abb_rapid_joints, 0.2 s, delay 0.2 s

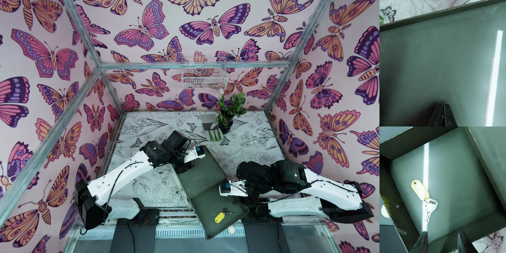R joints 76 53 70 -84 -8 -13, 18 -128 248, -6 43 -90, 100 3 -5, 35. L joints -48 72 69 -55 17 26, 174 38 223, 12 -58 -81, -98 -21 0, 0. Camera -153 47 902, 64 0 -77, -1 -100 -1
T_ROB_R: MoveAbsJ [76.4,52.8,70.4,-83.5,-8.4,-12.8], vmax, fine, tool0;
T_ROB_R: g_MoveTo 34.7;
T_ROB_L: MoveAbsJ [-47.9,72.2,69.0,-54.7,16.8,25.9], vmax, fine, tool0;
T_ROB_L: g_MoveTo 0.0;

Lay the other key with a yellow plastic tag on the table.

T_ROB_R: MoveAbsJ [82.7,60.0,62.3,-69.3,-20.5,-42.8], vmax, fine, tool0;
T_ROB_R: g_MoveTo 35.8;
T_ROB_L: MoveAbsJ [-48.0,72.6,69.0,-55.7,15.9,25.7], vmax, fine, tool0;
